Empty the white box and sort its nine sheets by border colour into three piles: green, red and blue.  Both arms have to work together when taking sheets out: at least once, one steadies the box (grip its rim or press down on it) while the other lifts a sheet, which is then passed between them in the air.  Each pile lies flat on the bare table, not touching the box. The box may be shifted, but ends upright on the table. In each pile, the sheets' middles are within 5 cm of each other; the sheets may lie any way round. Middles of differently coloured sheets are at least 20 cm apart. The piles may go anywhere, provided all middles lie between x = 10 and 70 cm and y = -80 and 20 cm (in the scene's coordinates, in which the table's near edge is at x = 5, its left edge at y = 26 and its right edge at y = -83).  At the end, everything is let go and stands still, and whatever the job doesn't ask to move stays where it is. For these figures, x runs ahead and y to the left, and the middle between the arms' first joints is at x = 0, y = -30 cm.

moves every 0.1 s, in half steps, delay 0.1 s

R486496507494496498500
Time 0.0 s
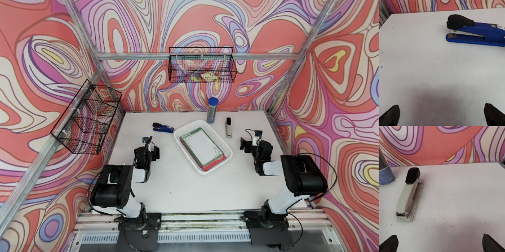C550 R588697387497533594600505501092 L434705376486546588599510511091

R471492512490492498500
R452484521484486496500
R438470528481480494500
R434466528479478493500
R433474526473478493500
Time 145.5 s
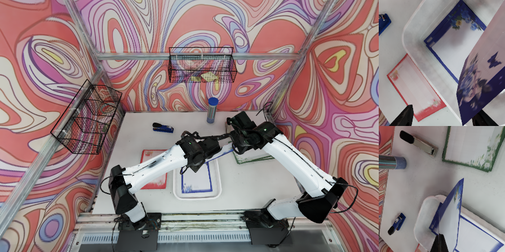C550 R554658355498588548538545419001 L498670338490590542574535443063

R551510437481518518500 L486580472470446489505
R551512437482518516500 L488580473471446488500
R549512436482518516500 L488580471471446488505
R549512436482518516500 L488578471471446488500
R549512436480518516500 L490576472471446488506
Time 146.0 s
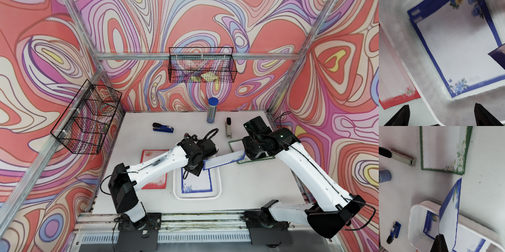C550 R567660345499591541524540412001 L496681333490596525591519462071

R549514436480516516500 L490572472471446488500
R545518434481514514500 L490570472471446486506
R542522435482510512500 L489570469471448486500
R540524437483506508500 L490562472474452489514
R541528439484504506500 L493550475479458489513
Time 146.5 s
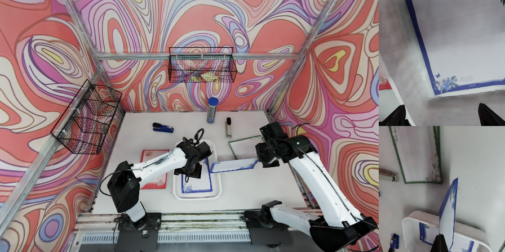C550 R579663335500595532510532406001 L495693328495600508599506487082

R540532441486502503500 L496530483484468491507
R542532442486500503500 L494518489488478497500
R541532444487498501500 L492510492491486501500
R540530445487498501500 L488508493494488504500
R538532446487498501500 L485508494494490504500
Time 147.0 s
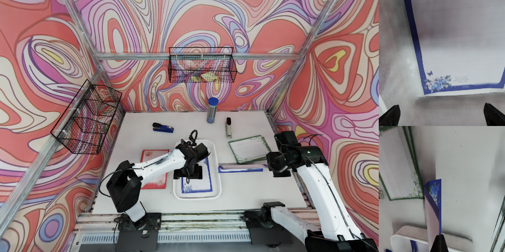C550 R591669326504597525503525403001 L496697326501600502600499499091

R538530446488498502500 L483508493493490506500
R537532448488496502500 L483508493493494506500
R534532451488496502500 L486508492495496507500
R523536466482492506500 L488508493496498505500
R515542480478492510500 L492506494
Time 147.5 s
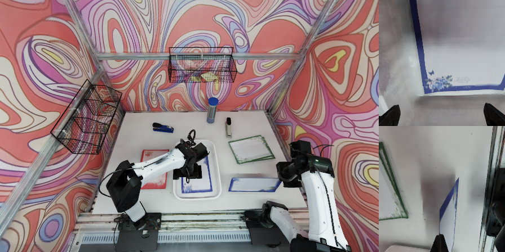C550 R602676316508598516498516401001 L495698326501600500600499503091

R501548507474492515500 L494504498
R494554526473492519500
R490550544483494515500
R488540549495496511500
R488528545504500506500
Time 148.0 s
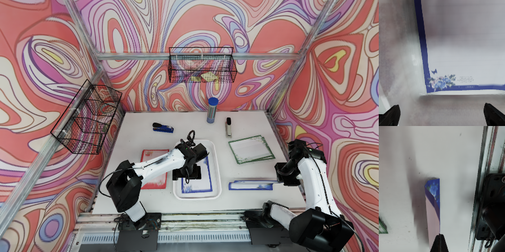C550 R605687318502600497501497400001 L494698325499600499600501504091

R489516532506502507500
R488516528504504506500
R488516523503504508500
R486516522503504508500
R485516520501506507500
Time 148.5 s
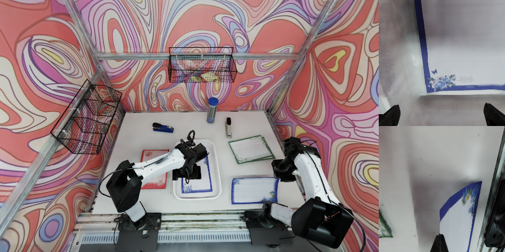C550 R605690323502600498503498400001 L494698325499600499600501504091

R485514520501504507500
R486514518501504507500
R487514516501506507500
R486510513501506507500
R485508509501504507500
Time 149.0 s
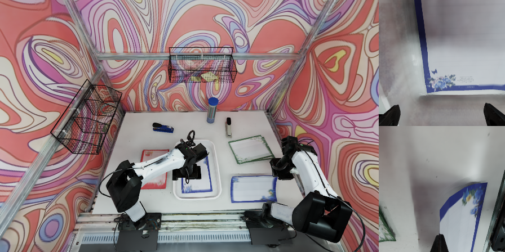C550 R605693327503600498503498400001 L494698325499600499600501504091

R485504505501504507500
R484504502501504507500
R485502500501504507500
R485502500501504509500
R487500499500504506500
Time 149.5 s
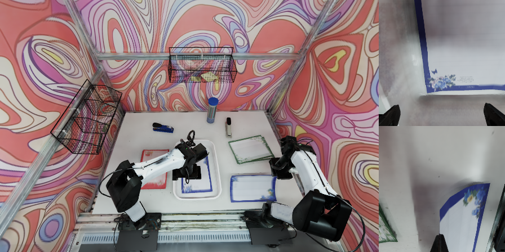C550 R605693327502600499502499400001 L494698325499600499600501504091

R491500501
R494500500
hold
hold
hold
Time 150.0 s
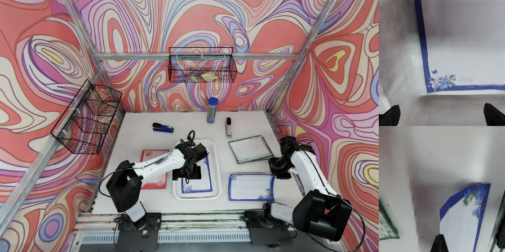C550 R603694328500600500501500400001 L494698325499600499600501504091

hold
hold
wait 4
R502518516 L502522501500498506500
R502538531 L504546502500494511500
R503558545 L504568502500494511500
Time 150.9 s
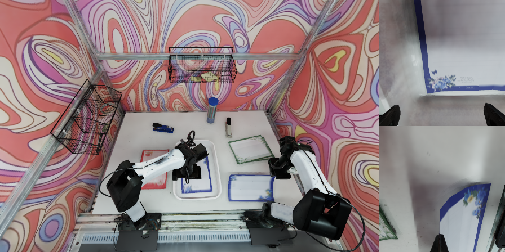C550 R603695328499600498501498400001 L494700325498600498600502504091

R504566547 L503576503501494507500
R505546539507502499500 L507548505506496500500
R505540539510502498500 L511536509508498497500
R504538536510502498500 L512528512508498497500
R503542534507502499500 L509530508507498499500
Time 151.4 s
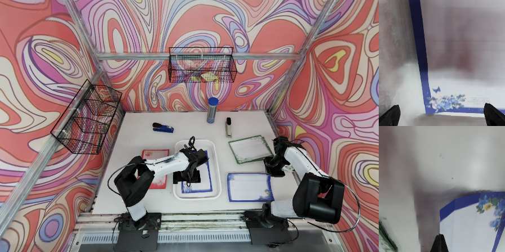C550 R603704334499600496502496400001 L493711325495600496600506506091

R502534527507502499500 L507524505
R502526525507502499500 L507518505
R502522520507502499500 L507514505
R501524518 L505514504
R500524515 L502516501
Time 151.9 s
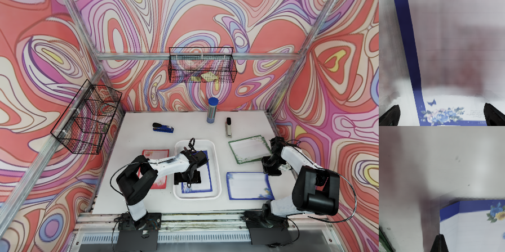C550 R603710337499600498501498400001 L494715326496600497600505506091

R501522513 L504512502
R501516509 L504514502
R501510507 L504516502
R500506504 L502516501
R500506504 L500512500
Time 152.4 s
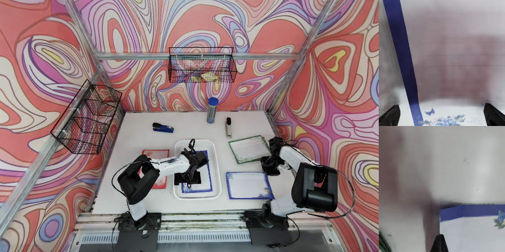C550 R603712339500600498501498400001 L494717326496600498600504506091

R501506503 L499512497
R499506502 L497512497
R499504502 L495512496
L495512496
L493512495
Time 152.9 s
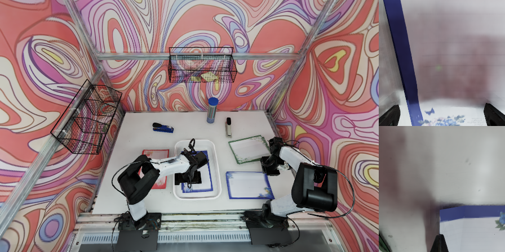C550 R603713339500600499501499400001 L495718326497600499600503507091

L493510495
L493510495
L492510494
L491510496
L491510496
L491510496
L491510496
R500504500500500500514 L493510495500500506500
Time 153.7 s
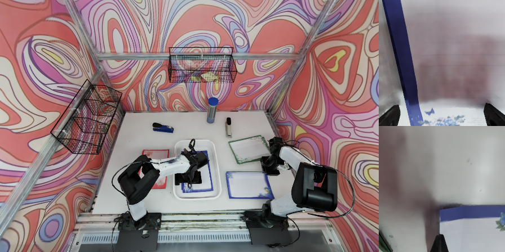C550 R603713339500600499500500400001 L495718326497600499600503507091

R500508500500500500507 L497510497500500506500
R500512506500500500509 L498510495500500506495
R501512513 L500510496498500506495
R500510520500500500513 L502510496498500506491
R502506525503500499509 L500510496498500506493
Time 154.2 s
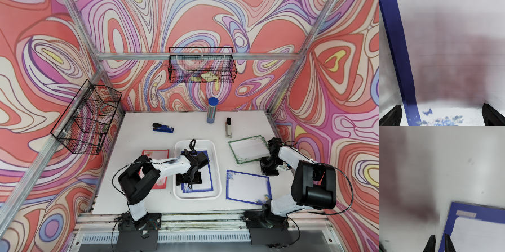C550 R603715339499600498501498400014 L496718326497600500600503507085

R503500529504500500514 L500510496498500506492
R505494535507500499510 L497510497497500507495
R506488537507500499514 L497508497496500514493
R504486536507500499510 L498506495495500522495
R504474532505500498510 L498506495497500527493
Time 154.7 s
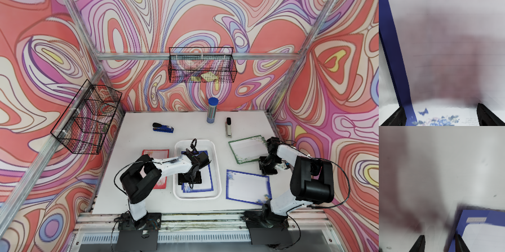C550 R603717342499600497501497400037 L497717327496600500600504507074

R504464528505500498506 L496506494496500529495
R500452520 L496508494496498529493
R498446510 L498510495495498526495
R487438505504496500500 L499510493495498526494
R475426507510494498500 L500510494496498524495
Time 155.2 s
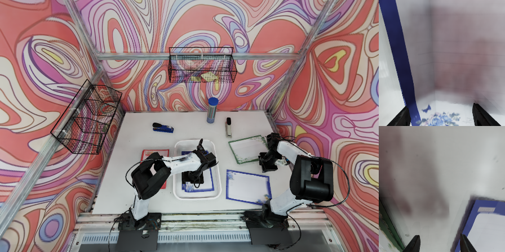C550 R602712346499600498501498400045 L498716327480598499598520506065

R463420510514490497500 L502512494496498524493
R455420514519490497500 L502512494496498524500
R451424514519490497500 L502512494498498521495
R451428512519492497500 L500514494497498518500
R453426515519492497500 L500514494498498514495
